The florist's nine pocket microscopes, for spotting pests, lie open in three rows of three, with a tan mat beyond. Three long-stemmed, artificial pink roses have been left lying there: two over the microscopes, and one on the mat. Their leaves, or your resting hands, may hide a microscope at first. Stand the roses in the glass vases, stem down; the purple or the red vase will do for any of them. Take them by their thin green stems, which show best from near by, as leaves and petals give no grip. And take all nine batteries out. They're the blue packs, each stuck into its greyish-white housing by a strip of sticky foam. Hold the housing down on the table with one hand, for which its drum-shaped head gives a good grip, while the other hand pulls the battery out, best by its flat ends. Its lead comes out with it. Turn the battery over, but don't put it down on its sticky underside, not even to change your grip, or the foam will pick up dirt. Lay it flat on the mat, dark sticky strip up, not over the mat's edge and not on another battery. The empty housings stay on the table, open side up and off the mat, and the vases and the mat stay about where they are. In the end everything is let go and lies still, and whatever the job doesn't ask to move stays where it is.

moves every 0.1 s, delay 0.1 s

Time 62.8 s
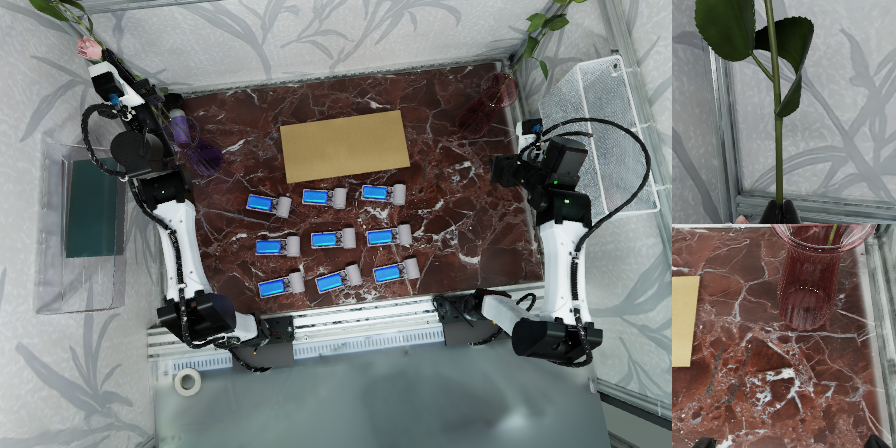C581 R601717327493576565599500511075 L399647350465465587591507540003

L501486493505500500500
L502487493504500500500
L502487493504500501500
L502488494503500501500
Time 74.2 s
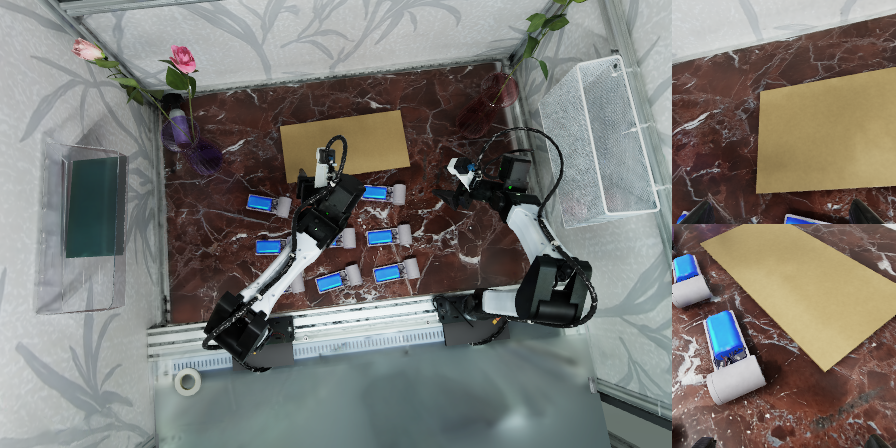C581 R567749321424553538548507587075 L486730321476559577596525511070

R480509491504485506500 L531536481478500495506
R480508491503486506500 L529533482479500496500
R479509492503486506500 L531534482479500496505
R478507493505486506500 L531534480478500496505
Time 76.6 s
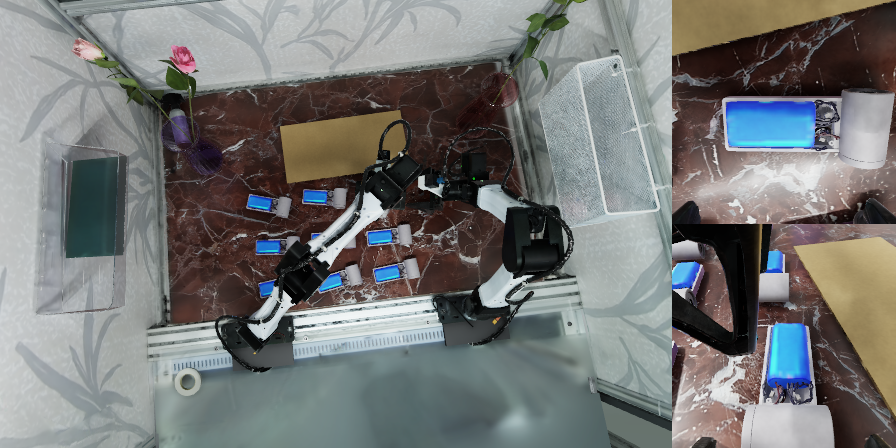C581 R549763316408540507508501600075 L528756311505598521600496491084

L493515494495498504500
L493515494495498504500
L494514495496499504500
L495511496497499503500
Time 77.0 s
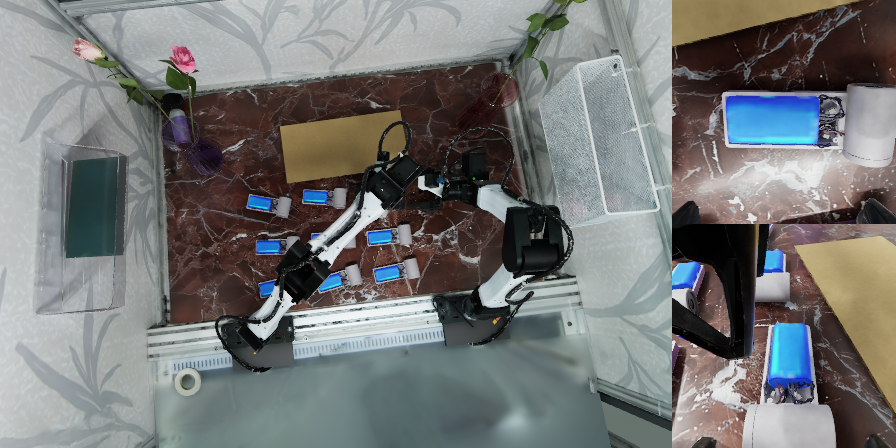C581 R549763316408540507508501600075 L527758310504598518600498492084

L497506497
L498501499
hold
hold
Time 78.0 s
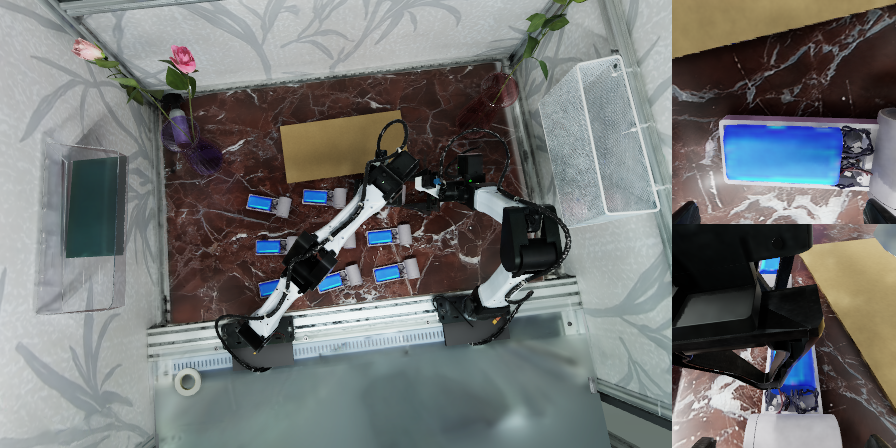C581 R546764316408539507508501600075 L526766314500599515600501492084

R498511501500504498500 L502502512501504499500
R499508503501503498500 L501504507501503499500
R499508502501503498500 L501504505
R499510501500503498500 L501506505
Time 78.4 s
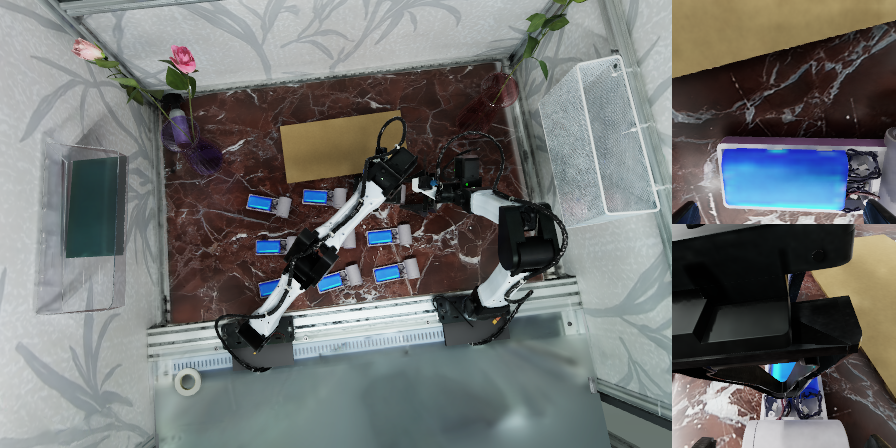C581 R545766316408538508509501600075 L527768316501599514600501491084

R499511499499503498500 L500509505
R499511500499503498500 L500510504
R499510500500503497500 L500510505
R500508500500502497500 L500507505
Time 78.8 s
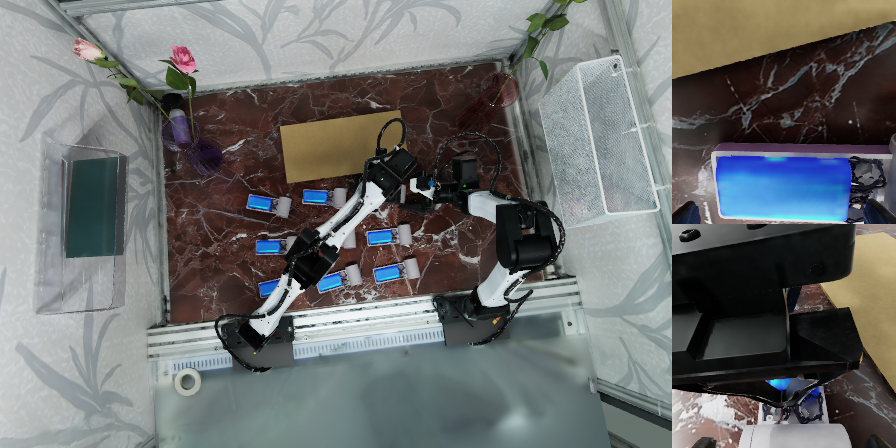C581 R544768316408538509510501599075 L527770316501599515600501490084

R501507500500502497500 L501504505
R503506500500502498500 L500502505
R503506500500502498500 L500502504
R503506500500502498500 L499503504
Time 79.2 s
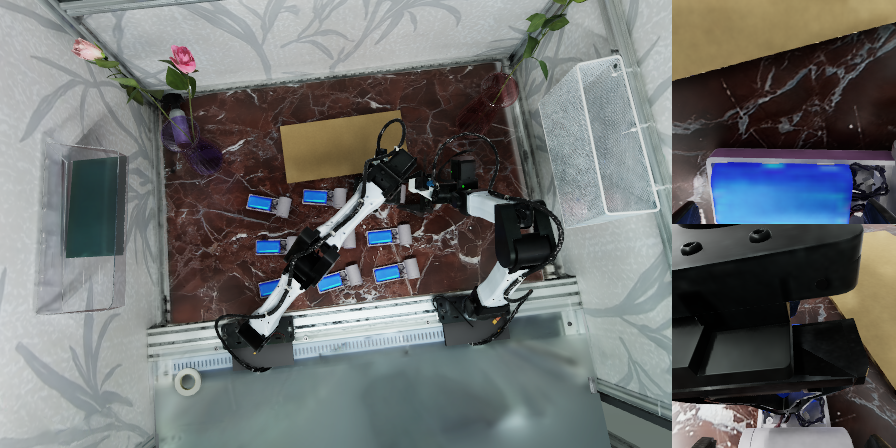C581 R543768316408539509510501599075 L527771316501599515600500490084

R503505500500502498500 L499503504
R503505500 L499503503
R502504500 L499502502
R502502500
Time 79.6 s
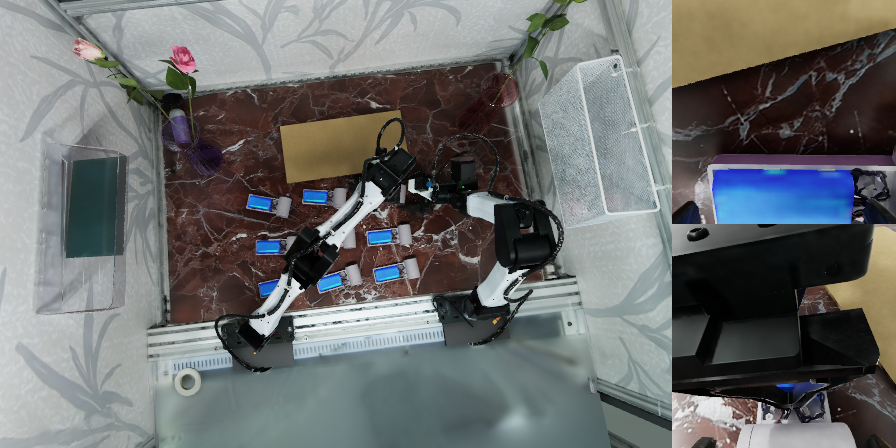C581 R543769316409540510511501599075 L527771317502599516599500489084

hold
hold
hold
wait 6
R500499500500500500460 L500500500500500500470
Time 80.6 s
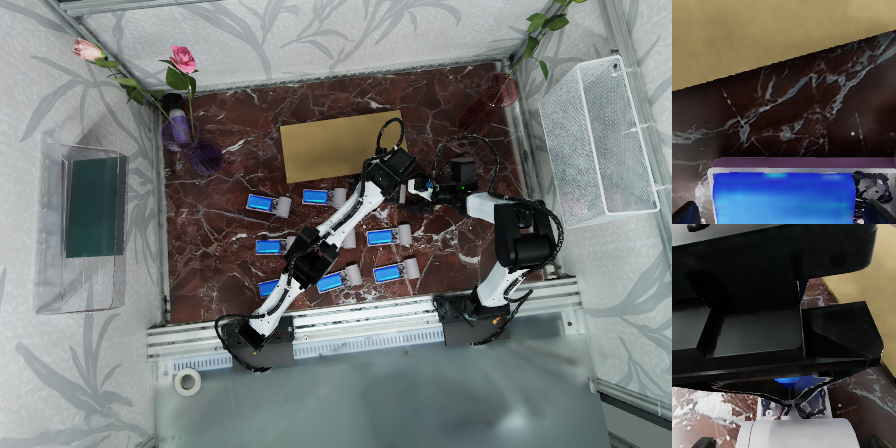C581 R544770316409540510512501599075 L527771317502599516599500489084

R500500500500500500460 L500500500500500500470
R500499500500500500460 L500500500500500500484
R500500500500500500460 L499500500500500501488
R500500500500500500460 L499500500500500501488
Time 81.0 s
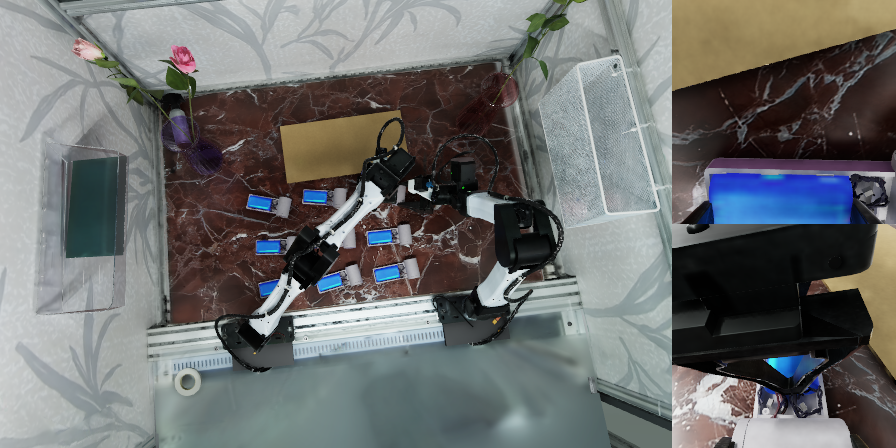C581 R544770316409540510512501599056 L527771317503599516599499489068

R500500499500500500460 L499500500500500501488
R500500500 L499493500
L499487500
L498479500
L497471500
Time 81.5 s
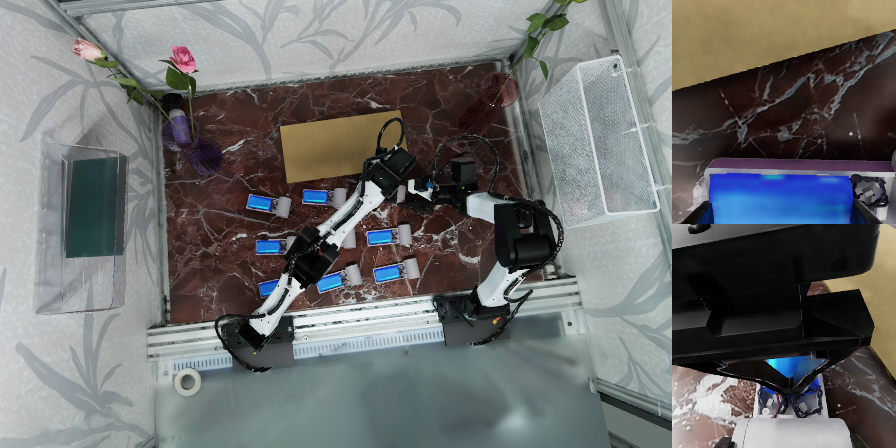C581 R544770316409540510512501599056 L527771317502599515599500489068

L491458501
L486446502503501499490
L487452503503501498490
L481448505508503494490
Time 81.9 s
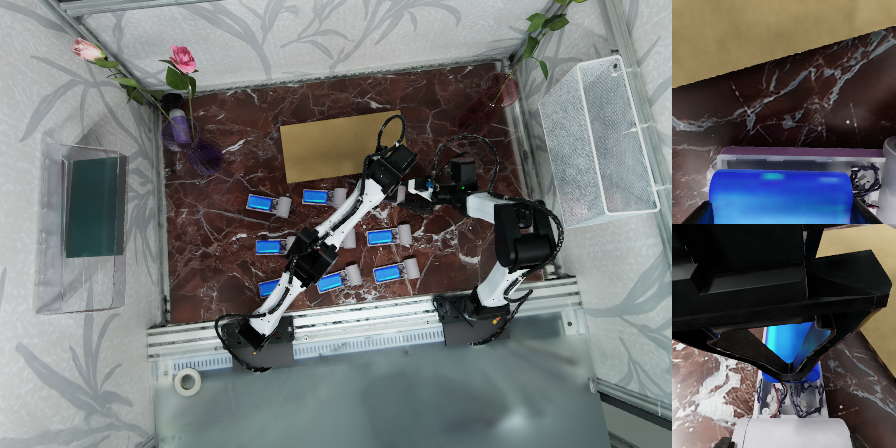C581 R543770315409540510512502599056 L525768317500599513599501488068

L481440508515506489490
R500500501501500500520 L484436511521509484490
R500500501501500500520 L493434520526511479490
R508487500500500500518 L500440526528512477490
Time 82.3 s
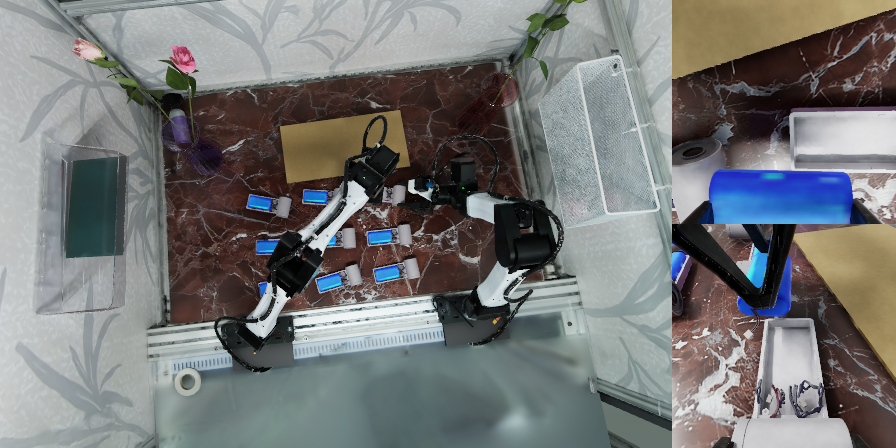C581 R544770315409540510512502599056 L515763314500599513599502486068

R515473499 L502448526527513477490
R514472499 L507457522522510482490
R508461504495501504500 L507455522523510482490
R500456503488502506500 L506450522525511480490
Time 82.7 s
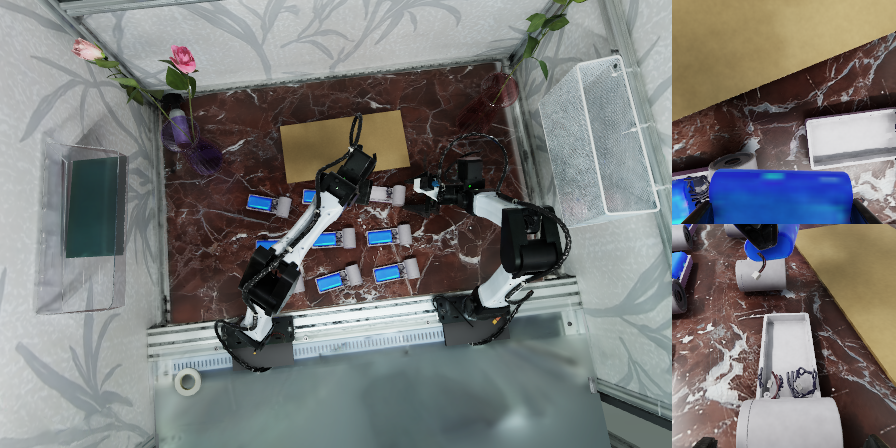C581 R548766316410542511514502599074 L510756317517594529597490476068

R493456504481503509500 L500446519527512478490
R487455505476504511500 L498440522529513477490
R483459505473505512500 L500436525531513477490
R480461505471506513500 L503436524531514477490
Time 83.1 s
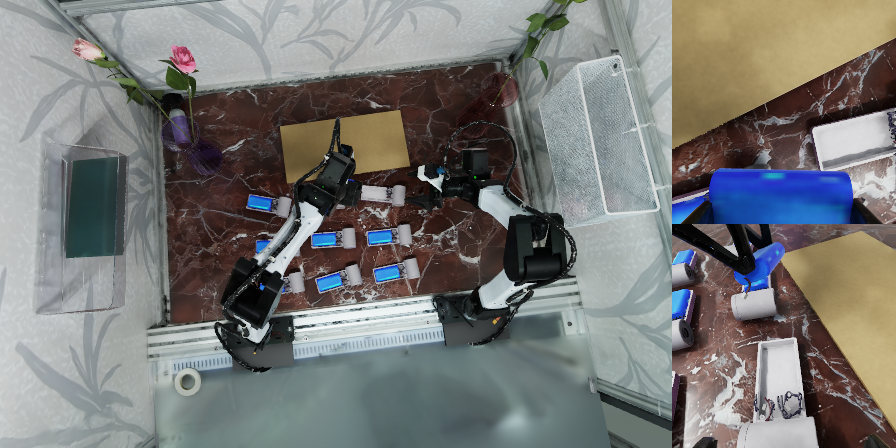C581 R547757319409540510518517597074 L505753319532587539592481467068

R477460504471505513500 L503437522531515477490
R477458506472505514500 L502437520532515477490
R477455510474505514500 L502435519532516477490
R478454511475506514500 L503432518533516478490
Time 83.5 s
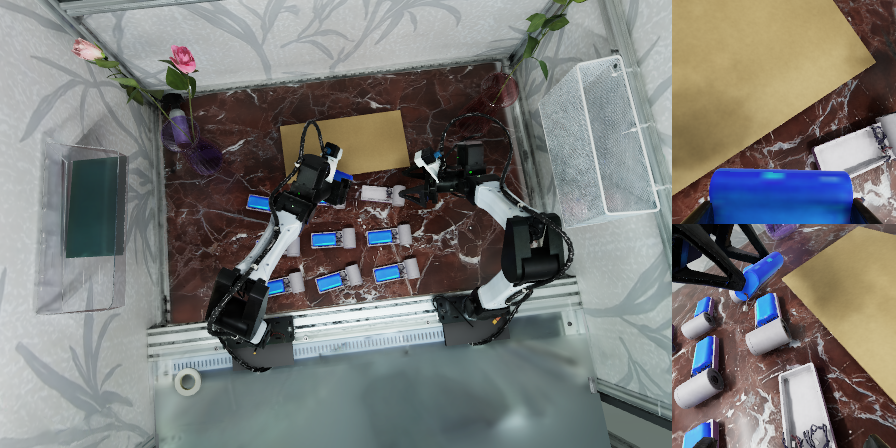C581 R542752320407536506523546586074 L500749322548573548586473456068

R477453511476505513500 L506430517534516478490
R477451512477505513500 L507430515535516478490
R477450512478505514500 L509432512535517478490
R478451511478505514500 L510432511536517478490
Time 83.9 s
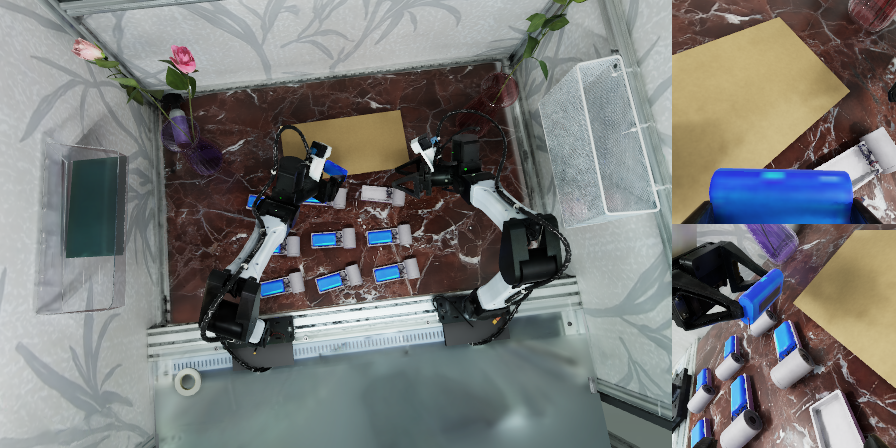C581 R536746323405530506526570567074 L497744326563556554576468444068

R479452510478505514500 L514434510536516479490
R480454508478504513500 L516439508535516480490
R480457505478504513500 L518447506533516480490
R481459503478504512500 L518452504532516480490
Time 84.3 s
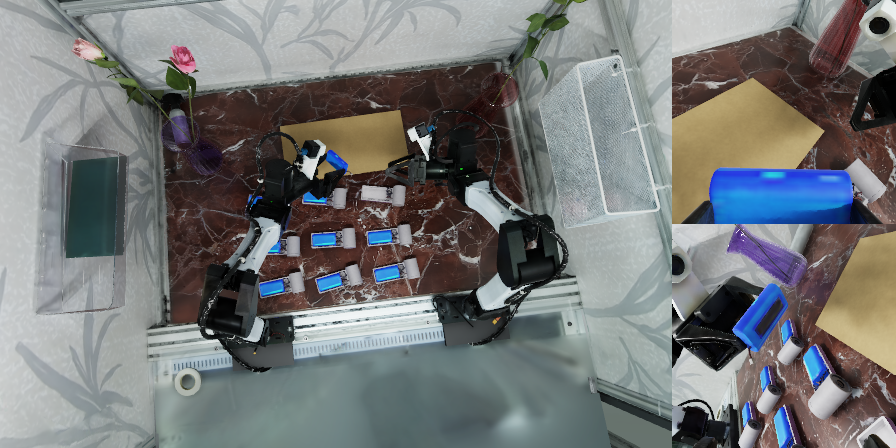C581 R531738326403522507523586545074 L498737329576532556564470430068

R481462502478504512500 L520453502532515480490
R483465501478505512500 L522451500532514481490
R485469501481505510500 L522450497531513482490
R488473501484505509500 L521450495529512484490
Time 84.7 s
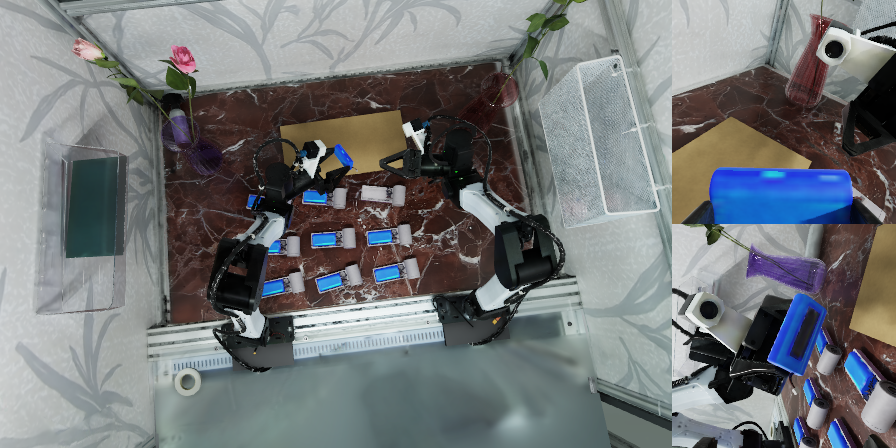C581 R526732327401515508516597520074 L503737332585511552553473420068

R490475501488504508500 L520448494528511486490
R492478501491504507500 L520448494526510488490
R494480500496503505500 L515450493523508490490
R493481500495503505500 L510455493519506492490
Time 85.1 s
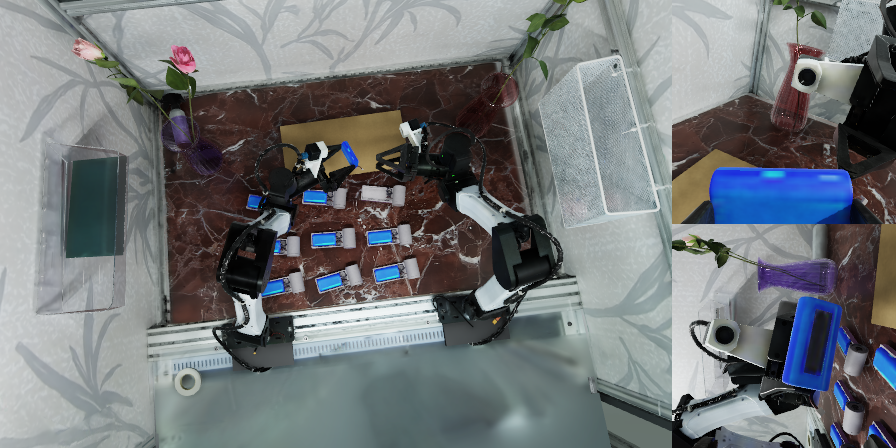C581 R523729327401511510512599504074 L506735333588498547546478414068

R492481499494503505500 L507461493515504494490
R490479498492503506500 L507464494513503495490
R491480498494503506500 L506467494512503496490
R494480499498502505500 L506468494512503496490
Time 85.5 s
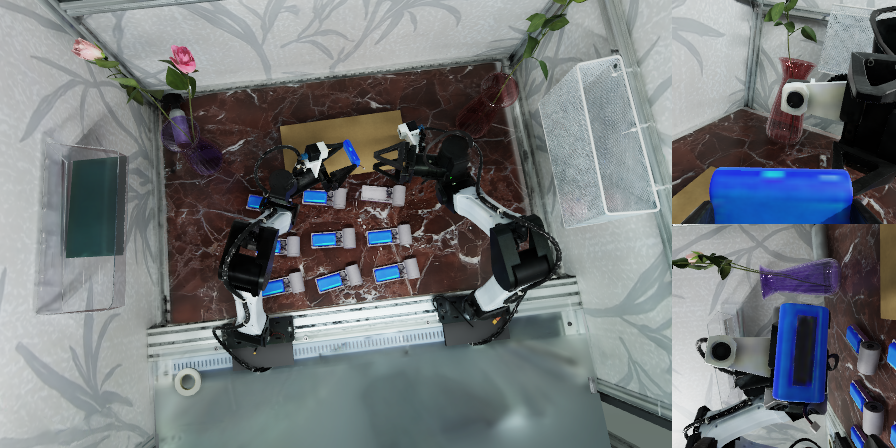C581 R521728328401510512509599491074 L507732332589492545543481412068

R497481499501501504500 L505471495511503497490
R498482499504501503500 L503476496509502498490
R498483499505500503500 L501483497506501499490
R498483498506500503500 L500489497504500499490
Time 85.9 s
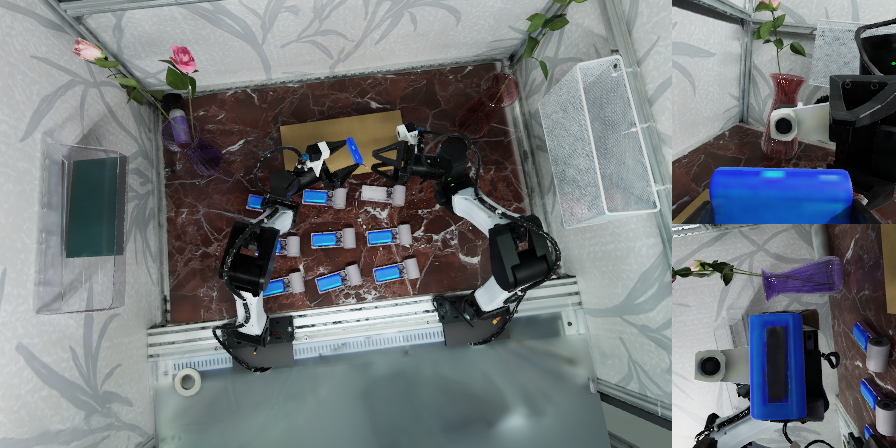C581 R521728328401509513507599486074 L509727332590486542540487409068

R498484498505499503500 L500491498
R499488498504499502500 L500493499
R499494499 L499495499
L499497500
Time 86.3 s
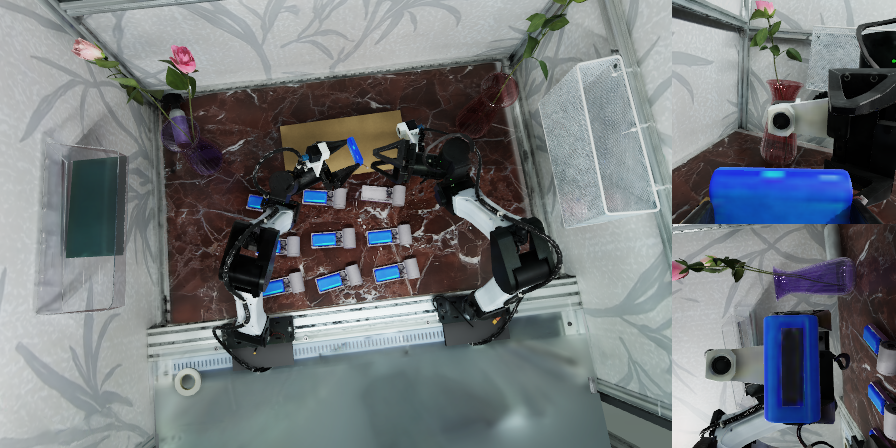C581 R520724327401506514505599490074 L509725331590484541540489409068

hold
L500502500
L500503501
L500503501
L500503501
L500503501
L500503501
L500503501
L500502500
L500502500
L500502500
L500502500
L500502500
L500502500
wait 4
R492501505500500501491
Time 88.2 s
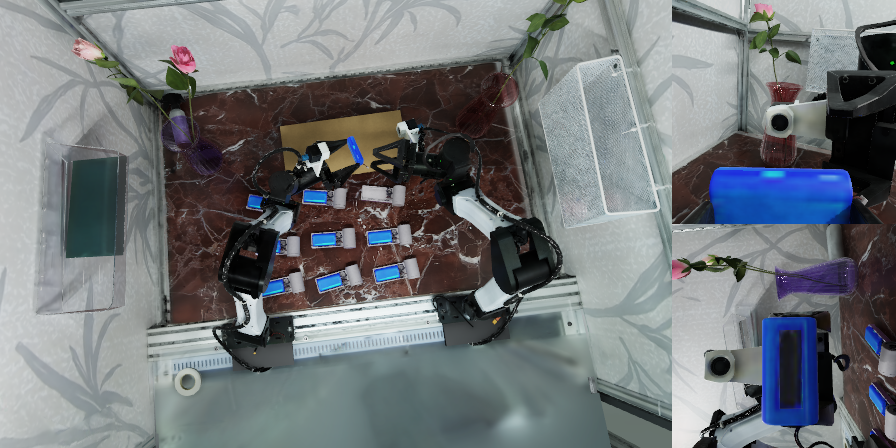C581 R520723328401506514504599491074 L509724331590484541540490409068

R485502509501500501491
R484503510501501502495
R485506509500502501494
R488505509499503501494
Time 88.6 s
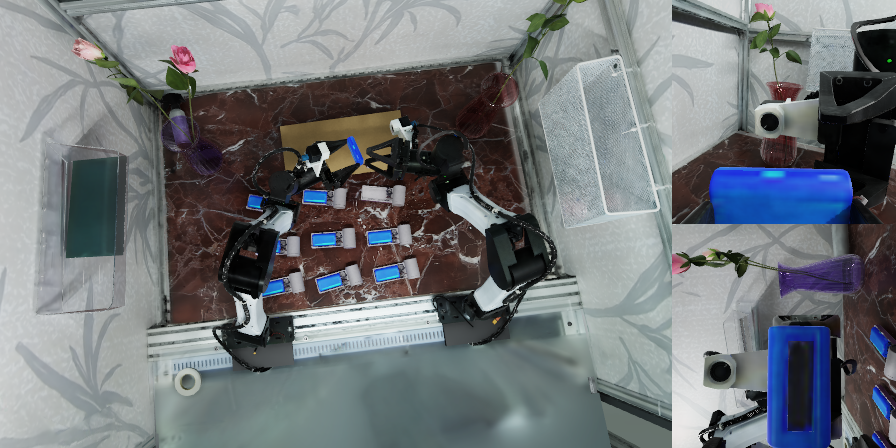C581 R516723328401505511504600492065 L509724331590484541540490409068

R489502509500503501500
R492502508
R494504507500503501494
R494505507499503501494
